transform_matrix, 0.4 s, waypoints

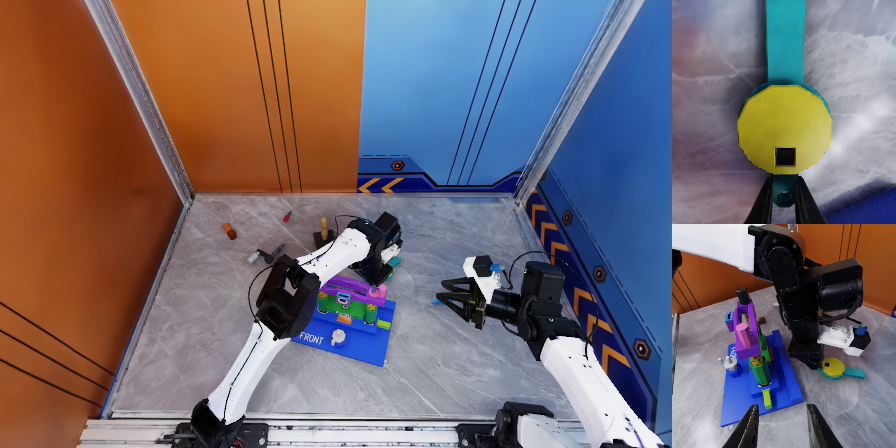R 254 -181 203, 46 84 -27, 86 -50 -9, 32. L 397 -46 24, 13 -15 -98, -72 -70 1, 17. Camera -135 49 872, 66 1 -75, 1 -100 -1
right matrix: 0.215 0.861 0.460 0.254 0.193 -0.500 0.844 -0.181 0.957 -0.093 -0.274 0.203; gripper: 0.032
left matrix: 0.686 -0.716 0.133 0.397 -0.699 -0.698 -0.153 -0.046 0.202 0.013 -0.979 0.024; gripper: 0.017

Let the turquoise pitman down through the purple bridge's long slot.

right matrix: 0.616 0.666 0.422 0.304 0.062 -0.574 0.817 -0.163 0.786 -0.477 -0.394 0.260; gripper: 0.028
left matrix: 0.625 -0.751 0.214 0.405 -0.679 -0.658 -0.325 -0.056 0.385 0.058 -0.921 0.093; gripper: 0.000
